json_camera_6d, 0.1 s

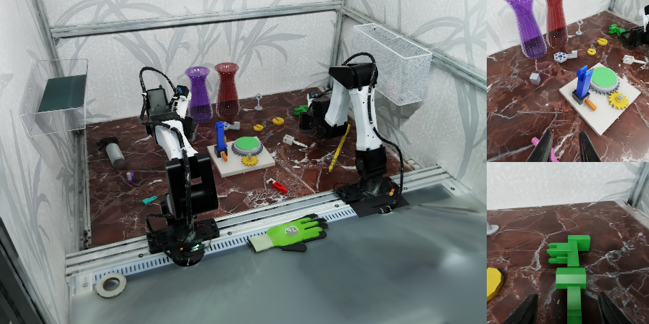R 262 -187 1626, -16 -32 93, 99 -10 13, 55. L -170 -114 1229, 29 -12 95, 95 19 -26, 25. Camera 861, 0 -80 -60
{"right": {"position": [0.262, -0.187, 1.626], "rotation": [-0.049, -0.942, -0.332, 0.987, -0.098, 0.131], "gripper": 0.055}, "left": {"position": [-0.170, -0.114, 1.229], "rotation": [0.153, -0.974, -0.169, 0.945, 0.194, -0.262], "gripper": 0.025}}

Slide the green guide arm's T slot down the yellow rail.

{"right": {"position": [0.261, -0.189, 1.642], "rotation": [-0.056, -0.946, -0.318, 0.987, -0.101, 0.127], "gripper": 0.056}, "left": {"position": [-0.170, -0.114, 1.229], "rotation": [0.154, -0.973, -0.169, 0.945, 0.195, -0.264], "gripper": 0.026}}
